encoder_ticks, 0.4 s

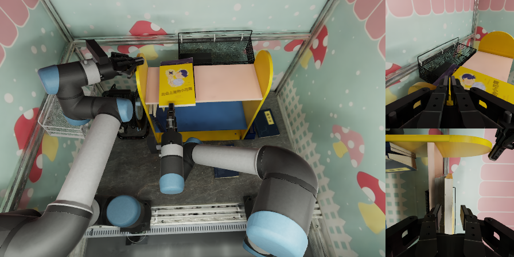R joints -120 -77 119 -222 -150 -91, 324 99 438, 100 0 1, -1 1 100, 30. L joints -187 -106 114 -164 -134 19, 466 211 553, 56 -77 -29, -81 -59 -1, 4. Camera -103 46 1075, 48 -3 -88, -4 -100 1
682,1170,3398,-476,344,1015,30,-76,843,3344,184,519,2259,4

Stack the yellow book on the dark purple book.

644,1132,3410,-453,382,1014,30,-77,846,3347,193,521,2259,4
